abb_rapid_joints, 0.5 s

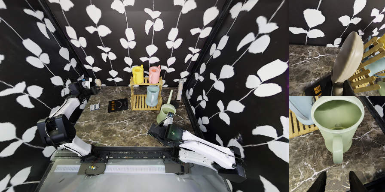R joints 66 59 59 -82 43 82, 169 -212 206, 65 -20 -73, -33 -94 -3, 40. L joints 17 99 77 -7 49 -10, 487 328 254, 78 -54 -30, -35 -79 50, 15. Camera -55 -58 799, 64 -1 -77, 0 -100 1
T_ROB_R: MoveAbsJ [66.2,59.5,58.9,-82.2,43.4,81.9], vmax, fine, tool0;
T_ROB_R: g_MoveTo 40.5;
T_ROB_L: MoveAbsJ [17.3,98.7,77.0,-6.5,49.1,-9.8], vmax, fine, tool0;
T_ROB_L: g_MoveTo 14.7;

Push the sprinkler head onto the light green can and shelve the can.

T_ROB_R: MoveAbsJ [66.3,59.2,59.4,-82.9,44.6,81.2], vmax, fine, tool0;
T_ROB_R: g_MoveTo 41.6;
T_ROB_L: g_MoveTo 0.0;
